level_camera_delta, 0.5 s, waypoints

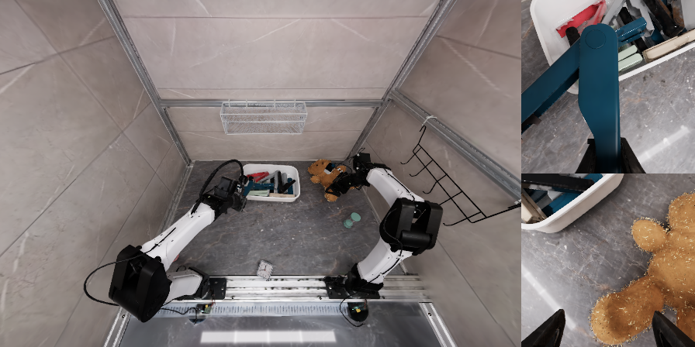R 371 660 467, -36 87 33, 69 1 72, 79. L -90 642 380, 28 80 54, 88 0 -47, 17. Camera 801, 0 76 64, 100 0 0

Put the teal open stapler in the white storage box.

R500500500500500500501 L595519650499530500483
